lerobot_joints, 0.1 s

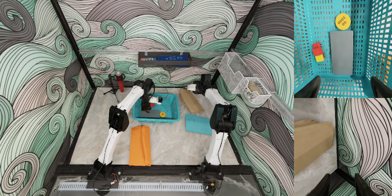R joints -5 123 104 -21 -4 -93, 599 -344 171, 77 0 -63, 63 1 77, 40. L joints -29 139 141 -83 10 63, 419 37 128, 4 -23 -97, -100 5 -5, 90. Camera -132 52 881, 65 0 -76, 0 -100 1
{"right_j1.pos": -5.3, "right_j2.pos": 123.2, "right_j3.pos": 104.2, "right_j4.pos": -20.6, "right_j5.pos": -4.1, "right_j6.pos": -93.3, "right_grip.pos": 44, "left_j1.pos": -29.4, "left_j2.pos": 139.1, "left_j3.pos": 140.9, "left_j4.pos": -83.4, "left_j5.pos": 10.4, "left_j6.pos": 63.0, "left_grip.pos": 100}

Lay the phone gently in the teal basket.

{"right_j1.pos": -5.3, "right_j2.pos": 123.2, "right_j3.pos": 104.2, "right_j4.pos": -20.6, "right_j5.pos": -4.1, "right_j6.pos": -93.3, "right_grip.pos": 44, "left_j1.pos": -29.1, "left_j2.pos": 134.9, "left_j3.pos": 140.7, "left_j4.pos": -83.3, "left_j5.pos": 10.8, "left_j6.pos": 62.4, "left_grip.pos": 100}
